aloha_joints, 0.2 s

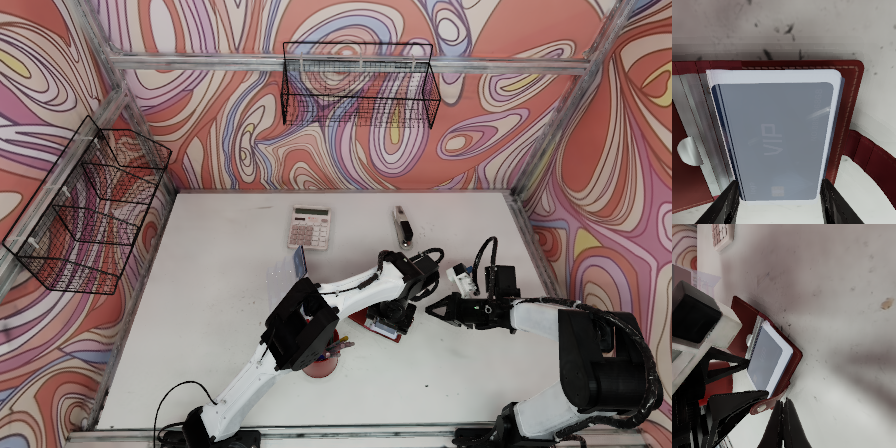R joints -2 91 34 -7 -49 13, 291 -190 54, 32 74 -59, 8 -64 -76, 0. L joints -56 140 119 -70 -1 -29, 267 -83 24, 0 2 -100, -44 -90 -1, 56. Camera -115 59 891, 63 -2 -77, -1 -100 1
[-0.972, 2.445, 2.077, -1.215, -0.009, -0.513, 0.60, -0.041, 1.582, 0.585, -0.130, -0.853, 0.228, 0.00]

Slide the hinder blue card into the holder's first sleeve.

[-0.950, 2.412, 2.024, -1.167, 0.046, -0.492, 0.57, -0.023, 1.607, 0.567, -0.059, -0.848, 0.267, 0.00]
